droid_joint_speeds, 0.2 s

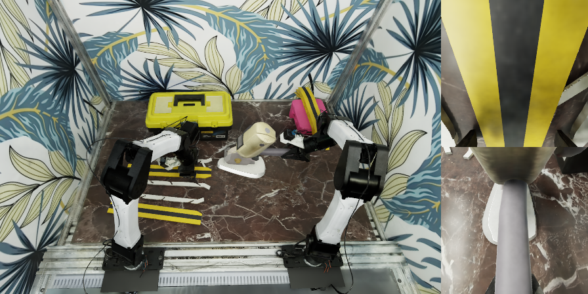R joints -11 110 80 -65 -48 -98, 355 -244 108, 7 74 -67, 100 -9 1, 25. L joints -24 115 77 -46 11 -111, 334 116 14, -1 -21 -98, 100 -7 0, 66. Camera -140 24 891, 56 -2 -83, -2 -100 1

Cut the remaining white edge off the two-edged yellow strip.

[0.00, 0.00, 0.00, 0.00, 0.00, 0.00, 1.00, 0.00, 0.00, 0.01, -0.01, 0.00, 0.00, 0.24]
